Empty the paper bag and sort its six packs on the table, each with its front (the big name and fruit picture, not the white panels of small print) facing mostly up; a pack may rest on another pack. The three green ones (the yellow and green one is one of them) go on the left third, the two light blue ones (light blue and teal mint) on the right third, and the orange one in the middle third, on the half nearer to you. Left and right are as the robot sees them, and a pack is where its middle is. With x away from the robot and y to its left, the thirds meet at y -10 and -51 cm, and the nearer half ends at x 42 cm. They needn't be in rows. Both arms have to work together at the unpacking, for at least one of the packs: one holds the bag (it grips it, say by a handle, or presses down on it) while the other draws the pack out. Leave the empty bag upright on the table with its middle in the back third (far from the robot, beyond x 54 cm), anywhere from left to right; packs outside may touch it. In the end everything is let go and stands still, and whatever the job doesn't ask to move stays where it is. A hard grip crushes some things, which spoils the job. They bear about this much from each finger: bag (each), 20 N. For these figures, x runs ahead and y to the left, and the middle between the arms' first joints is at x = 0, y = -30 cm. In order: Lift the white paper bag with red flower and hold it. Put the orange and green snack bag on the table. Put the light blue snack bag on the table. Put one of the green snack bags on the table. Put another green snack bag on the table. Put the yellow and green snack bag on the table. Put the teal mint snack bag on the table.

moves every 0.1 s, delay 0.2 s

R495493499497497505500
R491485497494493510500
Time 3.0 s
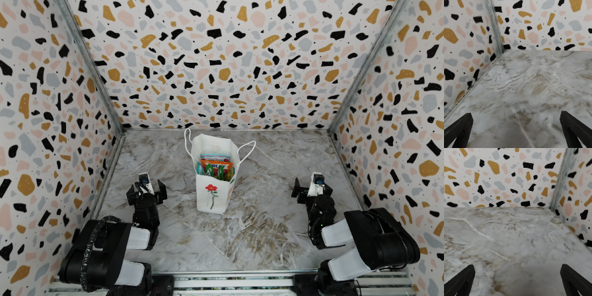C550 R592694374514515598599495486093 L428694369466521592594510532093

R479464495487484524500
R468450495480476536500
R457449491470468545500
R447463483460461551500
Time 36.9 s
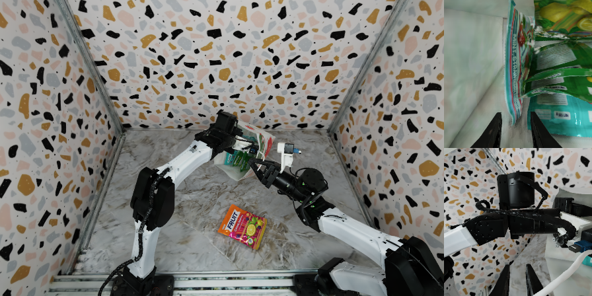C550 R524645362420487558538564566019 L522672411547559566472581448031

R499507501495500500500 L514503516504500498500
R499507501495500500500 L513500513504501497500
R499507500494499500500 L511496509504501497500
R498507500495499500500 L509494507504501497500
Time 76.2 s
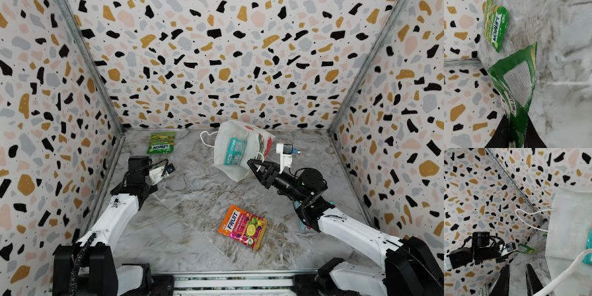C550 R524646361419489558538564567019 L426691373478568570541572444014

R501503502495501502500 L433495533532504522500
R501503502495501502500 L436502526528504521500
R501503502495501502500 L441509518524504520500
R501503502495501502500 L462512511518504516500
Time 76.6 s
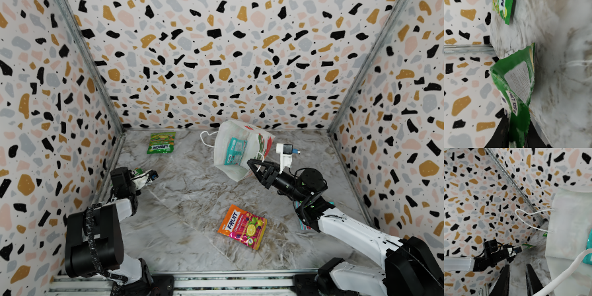C550 R524646361419489558538564567019 L403703380467551580528586457015

R501503502495501502500 L481514504512504512500
R501503502495501502500 L497511500507503507507
R501503502495501502500 L502510496503502504500
R501503502495501502500 L503507494
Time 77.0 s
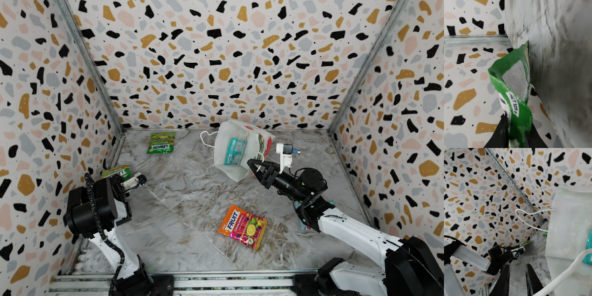C550 R524646361419488558538564567019 L389709385463532587514595472015

R501503502495501502500 L504506493
R501504502495501502500 L504506493
R501503502495501502500 L503505493
R501503502495501502500 L503505493
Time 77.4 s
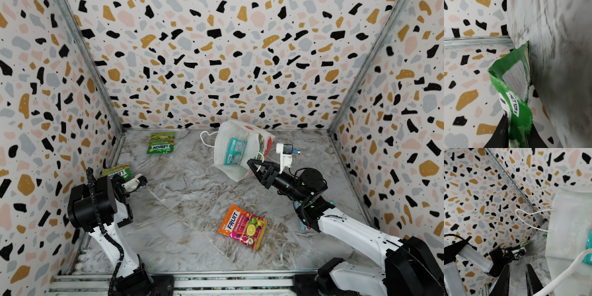C550 R524646361419488558538564567019 L389710386462528588511596474015

R501503502495501502500 L504505493
R501503502495501502500 L503505494
R501504502495501502500 L502505496
R501504502495501502500 L501505497
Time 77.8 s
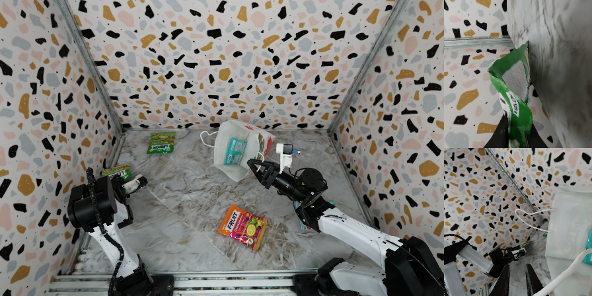C550 R524646361419488558538564567019 L390710385462528588511596474015

R501503502495501502500 L501504498
R501503502495501502500 L501504498
R501503502495501502500 L501504499
R501503502495501502500 L501504499
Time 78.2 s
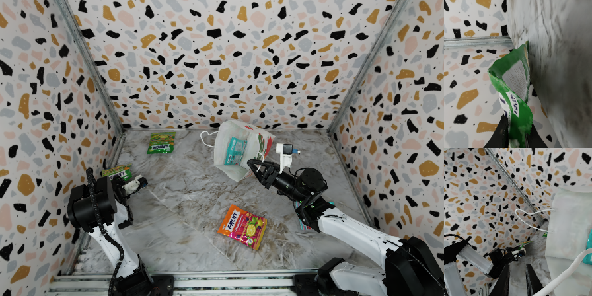C550 R524646361419488558538564567019 L390710384463528588511596474015

R501503502495501502500 L501503499
R501503502495501502500 L501503499
R501504502495501502500 L501503499
R501503502495501502500 L501503499
R501503502495501502500 L501503499
R501503502495501502500 L501503499
R501503502495501502500 L500503499
R501503502495501502500 L500503499
R501503502495501502500 L500502499
R501503502495501502500 L500502499
R501503502495501502500 L500502499
R501503502495501502500 L500502500
R501503502495501502500 L500502500
R501503502495501502500 L500502500500500499527
R501504502495501502500 L500502500500500499527
